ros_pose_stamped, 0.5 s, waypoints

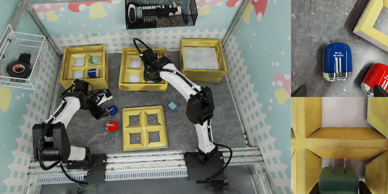R 429 -48 150, 40 4 -92, -5 -100 -7, 40. L 269 226 81, 16 -45 -88, -85 -52 11, 78. Camera -121 2 979, 45 -1 -89, -2 -100 0
right_pose: {position: {x: 0.4286, y: -0.0482, z: 0.1499}, orientation: {x: -0.978, y: 0.030, z: -0.203, w: 0.028}}
right_gripper: {position: 0.0402}
left_pose: {position: {x: 0.2686, y: 0.2259, z: 0.0814}, orientation: {x: 0.853, y: -0.462, z: 0.181, w: 0.163}}
left_gripper: {position: 0.0783}

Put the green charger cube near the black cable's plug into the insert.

right_pose: {position: {x: 0.4286, y: -0.0482, z: 0.1499}, orientation: {x: -0.978, y: 0.029, z: -0.203, w: 0.028}}
right_gripper: {position: 0.0295}
left_pose: {position: {x: 0.2791, y: 0.2051, z: 0.0250}, orientation: {x: 0.853, y: -0.462, z: 0.181, w: 0.163}}
left_gripper: {position: 0.0786}
